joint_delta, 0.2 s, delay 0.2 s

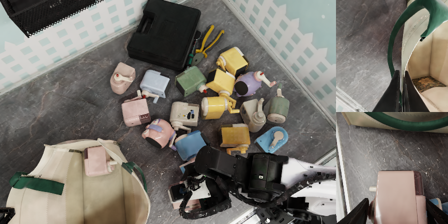R joints 43 69 34 -24 -19 -25, 168 -72 87, 13 58 -81, 96 -27 -4, 77. L joints 11 99 93 -79 30 40, 340 292 198, 16 -47 -87, -49 -80 34, 3. Camera 160 1 820, 29 -18 -94, -53 -85 0

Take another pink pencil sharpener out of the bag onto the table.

R505530461582508491493 L500500500500500500497
